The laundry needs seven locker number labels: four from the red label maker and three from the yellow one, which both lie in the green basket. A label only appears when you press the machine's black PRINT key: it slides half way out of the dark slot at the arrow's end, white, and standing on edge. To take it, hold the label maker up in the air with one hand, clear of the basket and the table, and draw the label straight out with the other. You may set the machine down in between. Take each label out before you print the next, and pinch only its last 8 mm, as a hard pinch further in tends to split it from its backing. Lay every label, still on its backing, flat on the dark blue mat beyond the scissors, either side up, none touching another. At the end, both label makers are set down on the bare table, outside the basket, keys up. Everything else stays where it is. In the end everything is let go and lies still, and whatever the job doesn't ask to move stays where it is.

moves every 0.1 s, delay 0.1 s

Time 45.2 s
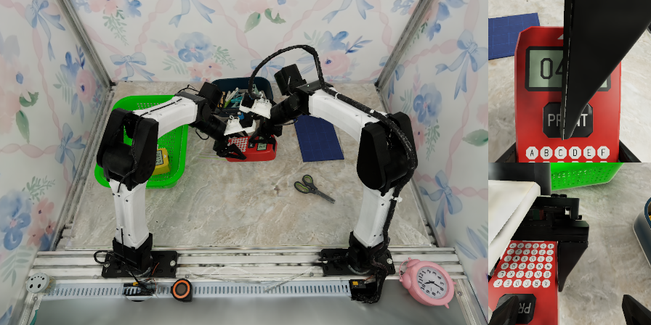C558 R507675390434574511514499599088 L503684379575564485484496401071

R516532496497501490500 L505479500502501495490
R516529495497502490500 L505476500502501494490
R516529495497502490500 L505476500503502494490
R509500495497501494500 L505481500503502494490
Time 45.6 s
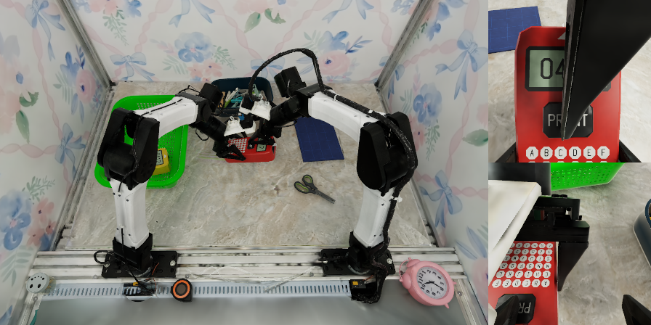C558 R507676391434574511514498599088 L502685379575565485485495401071

R502470495498501499500 L506485500503502493490
R518458487498501500494 L505485500503502494490
R534455478498501502494 L504486501503502495490
R549459463499500506484 L502489500503501497490
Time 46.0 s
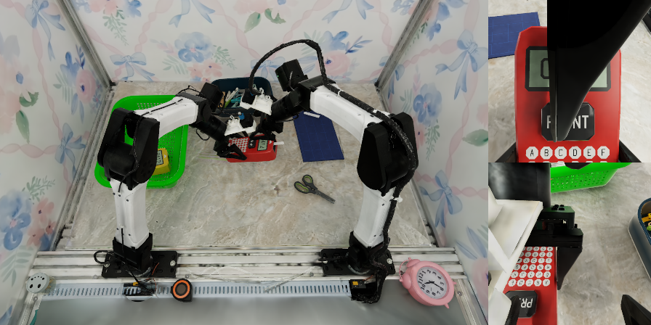C558 R511669390436576511516499599083 L503684379577562484484495401071

R554460451501499511487 L502489500503501497490
R545478448501497514480 L502490500503501497490
R533492454502495516486 L502490500503501497490
R517509470502494515478 L501490500502501498490
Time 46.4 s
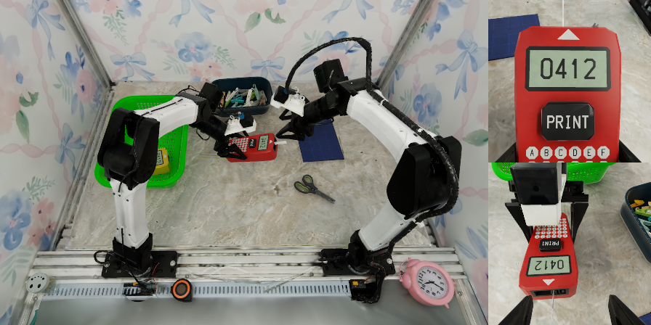C558 R530661378430570515520500598058 L504684379577562484484496401071

R508518484503494514485 L501491500
R498512494504494512481 L500493500
R493504498505495509488 L500495500
R492497499505496507493 L500497500
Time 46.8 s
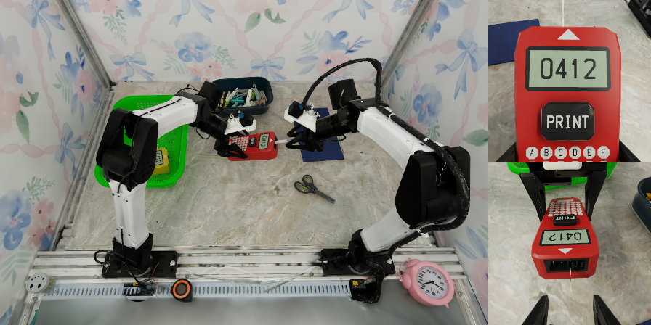C558 R533668375424564513518502598032 L504682379578561485483498402071

R493498497503497505500
R495499495501497504500
R496499494500497504500
R496499494500498504500
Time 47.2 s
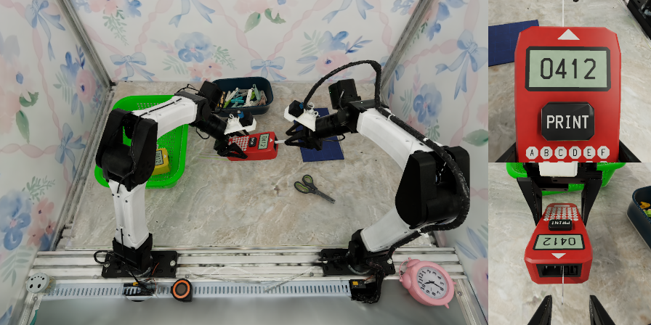C558 R532667377423562514518499598031 L504681378578561484483497402071

R496500493500498503500
R497500494500498503500
R498497496
R499496498
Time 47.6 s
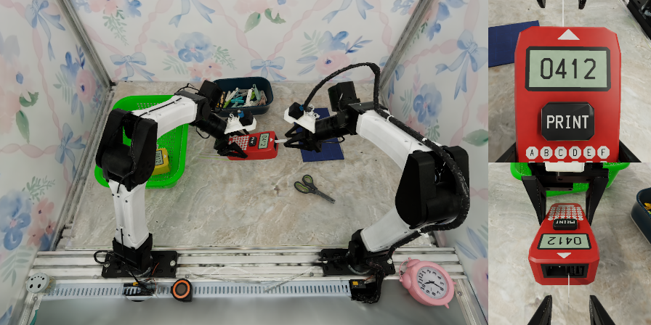C558 R532668375421560513516500599031 L504681379578561485483498402071

R499496498
R500497499
R500498499
hold
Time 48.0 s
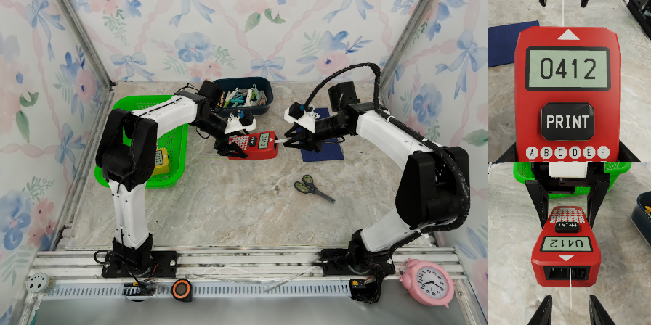C558 R531667375420559513516500599031 L504681379578561485483498402071

hold
hold
hold
R501500500499500499470
